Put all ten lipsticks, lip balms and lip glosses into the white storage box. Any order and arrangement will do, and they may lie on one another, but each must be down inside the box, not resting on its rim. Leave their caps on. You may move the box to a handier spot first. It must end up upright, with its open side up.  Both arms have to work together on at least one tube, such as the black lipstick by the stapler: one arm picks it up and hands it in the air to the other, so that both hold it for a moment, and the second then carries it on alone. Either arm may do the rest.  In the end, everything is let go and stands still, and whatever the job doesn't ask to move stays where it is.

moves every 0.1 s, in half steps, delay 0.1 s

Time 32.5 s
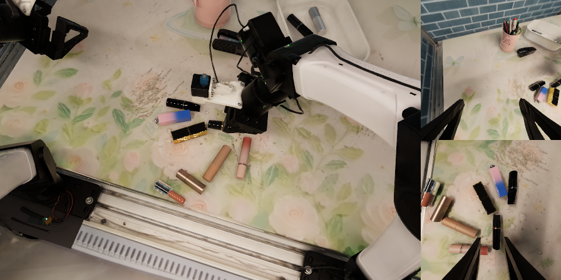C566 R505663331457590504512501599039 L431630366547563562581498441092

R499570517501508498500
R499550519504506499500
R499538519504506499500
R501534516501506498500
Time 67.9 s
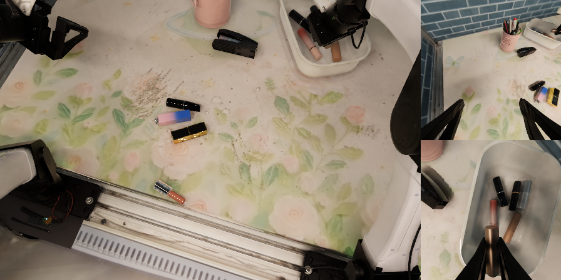C566 R557658383493592538590489543020 L431630366547563562581498441092

R529548560513494502490
R514528546516494504490
R505514538518494503490
R504502528516496504490
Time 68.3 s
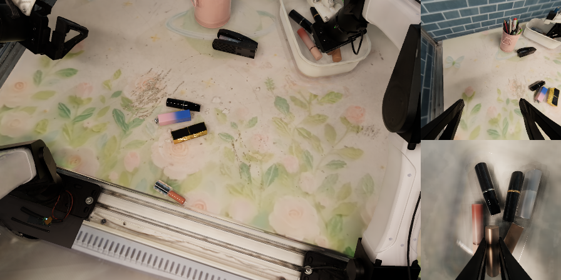C566 R562671389493593537589489544020 L431630366547563562581498441092

R503498522512496505490
R504490520511496503514
R503486516509496503511
R503486511507498504510
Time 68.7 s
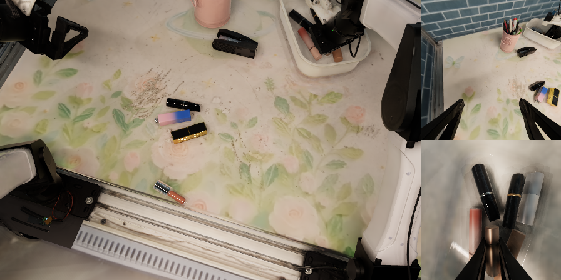C566 R562673390493592539589488544020 L431630366547563562581498441092

R502486508505498503500
R502486508505498503500
R502486508505498503500
R502486508505498503500
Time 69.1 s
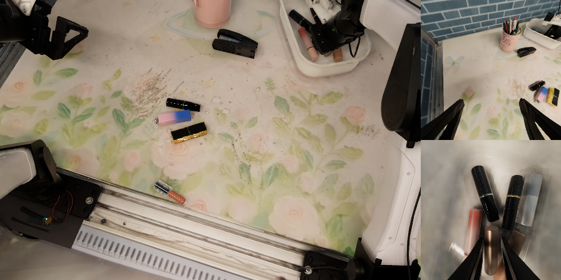C566 R562673391493591540589488543030 L431630366547563562581498441092

R504488507
R502488506
R501490504
R499490502
